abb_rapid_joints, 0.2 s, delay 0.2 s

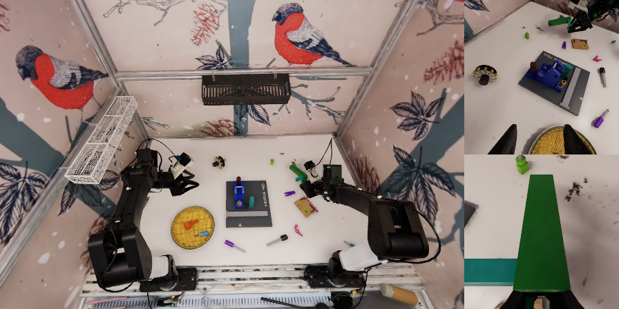R joints -2 88 40 -4 -17 -17, 362 -271 65, 58 27 -77, 36 -93 -5, 25. L joints 9 79 65 -56 54 59, 299 214 225, 32 -77 -55, -88 -45 12, 46. Camera -119 63 883, 64 0 -77, -2 -100 -1
T_ROB_R: MoveAbsJ [-2.3,87.7,39.6,-4.2,-16.8,-16.9], vmax, fine, tool0;
T_ROB_R: g_MoveTo 24.8;
T_ROB_L: MoveAbsJ [8.8,79.3,64.8,-56.2,54.4,58.9], vmax, fine, tool0;
T_ROB_L: g_MoveTo 45.7;

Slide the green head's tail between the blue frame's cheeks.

T_ROB_R: MoveAbsJ [8.0,80.3,30.5,11.9,-17.8,-1.1], vmax, fine, tool0;
T_ROB_R: g_MoveTo 0.0;
T_ROB_L: MoveAbsJ [-1.5,83.8,82.9,-64.1,48.6,33.2], vmax, fine, tool0;
T_ROB_L: g_MoveTo 46.2;
